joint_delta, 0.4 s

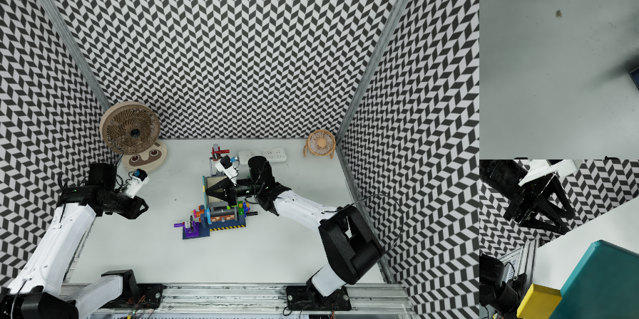R joints 34 90 54 21 -57 15, 263 47 247, -5 99 -15, 88 -3 -48, 0. L joints 4 63 57 -61 11 27, 245 292 184, 39 -17 -90, -41 -91 0, 38. Camera -114 -60 871, 64 1 -77, 1 -100 -1

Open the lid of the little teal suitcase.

R528519527533536528500 L500500500500500500501
